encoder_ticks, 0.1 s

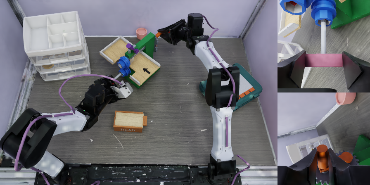R joints 7 137 118 -9 -27 72, 627 -115 171, 72 55 -42, -30 -30 -90, 18. L joints -33 89 32 39 -7 46, 377 115 123, 86 -41 -31, -49 -50 -71, 64. Camera -153 4 980, 49 -1 -87, -1 -100 0
2132,3611,3387,1948,1744,2870,18,1674,3061,2410,2496,1966,2577,64

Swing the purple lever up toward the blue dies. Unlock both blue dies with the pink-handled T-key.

2132,3611,3387,1948,1744,2870,5,1671,3074,2425,2492,1962,2572,51
